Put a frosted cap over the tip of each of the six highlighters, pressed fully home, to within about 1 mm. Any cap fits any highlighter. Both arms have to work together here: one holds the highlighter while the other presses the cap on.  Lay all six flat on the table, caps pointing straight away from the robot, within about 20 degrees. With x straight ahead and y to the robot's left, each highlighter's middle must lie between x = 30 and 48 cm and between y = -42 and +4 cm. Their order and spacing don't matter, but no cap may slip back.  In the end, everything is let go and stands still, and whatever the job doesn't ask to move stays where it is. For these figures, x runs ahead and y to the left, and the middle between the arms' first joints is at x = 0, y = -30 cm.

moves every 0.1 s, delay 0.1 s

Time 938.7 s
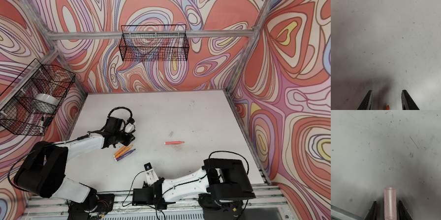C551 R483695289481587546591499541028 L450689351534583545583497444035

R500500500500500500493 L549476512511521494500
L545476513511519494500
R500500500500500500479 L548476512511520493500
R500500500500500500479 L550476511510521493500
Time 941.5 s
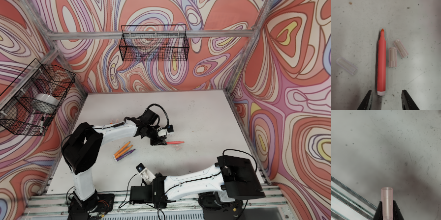C551 R484684289481587546571480568014 L500685342564577501508495400035

R496489501513473494490 L505496505503500497500
R494484501514473495490 L502499503
R493480500514473497490
R492480501511480500490 L498502499
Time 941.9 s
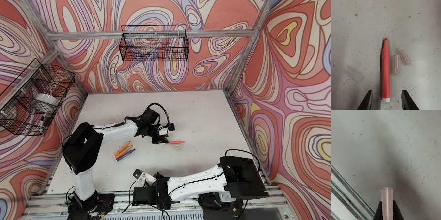C551 R485684289477585548549468581014 L502683343566575504507499400035

R493481501509485501490 L498503498
R493482500508488501490 L498503498
R495484500507491502490 L498503498
R496486499505494503490 L498503498
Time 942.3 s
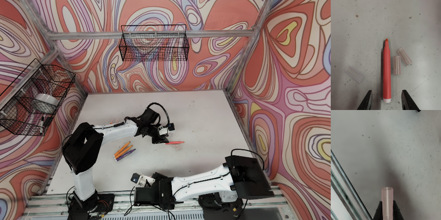C551 R484682290473583549537462585014 L502683343566575504507499400035

R496488500504497504490 L497503498
R495488500503498504490 L498502498
R496489499503499504490 L498501499
R496489499503499504490
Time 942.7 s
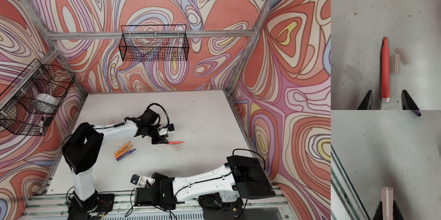C551 R484681290472582550535460585014 L502684343566575503507498400035

R496490499502500504490
R497493500501500503490
R498497501
R499499500
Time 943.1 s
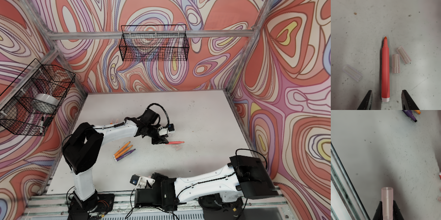C551 R483679290469580551536460584014 L502684343566575503507498400035

hold
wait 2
L505505500500500501491
L509511501500500501491
L514519501500500500495
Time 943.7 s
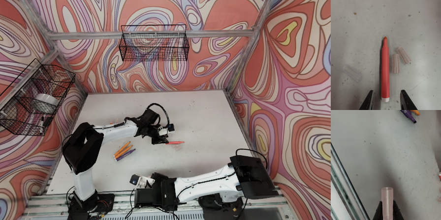C551 R483679290469580551536460584014 L502684342566575503507498400027

L517526504
L514528506
L509526507
L506517507
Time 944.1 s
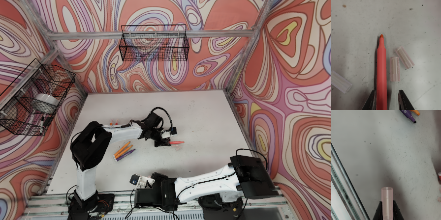C551 R483678290468580551536460584014 L505693342565576501506496400027

L504509505
L504504505
L503503504
L502504503
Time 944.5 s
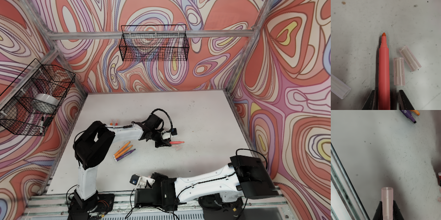C551 R483678290468580551536460584014 L506694342566575502506497400027

L502505503
L501505502
L501504501
L501501500500500501494
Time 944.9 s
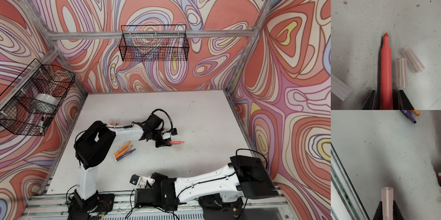C551 R483678290468580551536460584014 L506695343566575503507498400027

L501500500500500500494
hold
hold
hold
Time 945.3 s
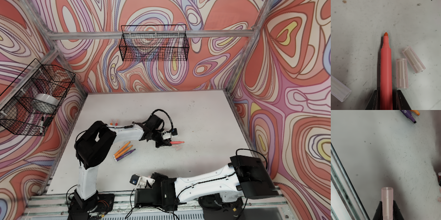C551 R483678290468580551536460584014 L506695343566575503507498400021

hold
L500500500500500500478
L500500500500500500478
L500500500500500500487
L500500500500500500487
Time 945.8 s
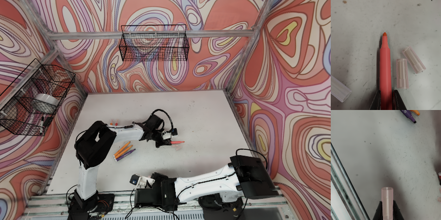C551 R483679290469580551536460584014 L506695343566575503507498400014

L500499500500500500487
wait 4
L500485500
L500472500
L500461500
L501452501
R502500512502496499490 L496457502502499498490
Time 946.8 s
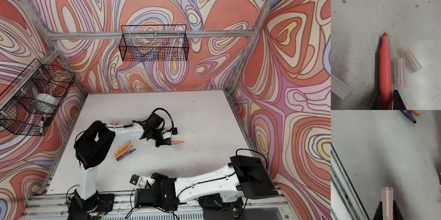C551 R483679290469580551536460584014 L506691343564577501507496400013

R504499523504492498490 L490468501502497498490
R507499536507487498490 L484480499501496499490
R506497543509483498490 L481487498501495500490
R504497542509481498490 L480490499501495500490
